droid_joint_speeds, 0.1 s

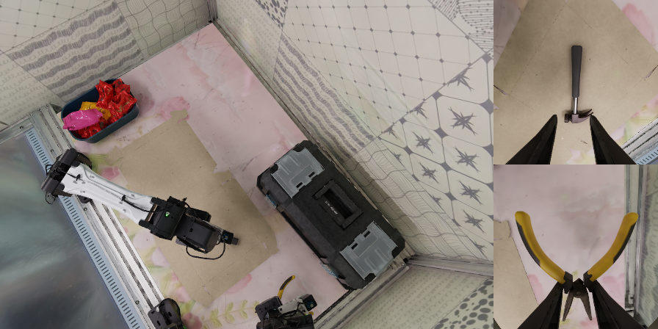R joints -24 90 60 -48 -2 -15, 285 -422 72, 19 -3 -98, -16 -99 0, 41. L joints -61 128 114 -65 -3 -8, 242 -113 91, 12 -16 -98, -79 -61 1, 48. Camera 329 -209 938, 16 21 -96, 80 -60 1

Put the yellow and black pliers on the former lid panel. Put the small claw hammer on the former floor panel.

[0.50, -0.26, -0.25, -0.02, 0.05, 0.23, 0.80, 0.24, -0.66, -0.89, 0.41, -0.06, -0.09, 0.48]
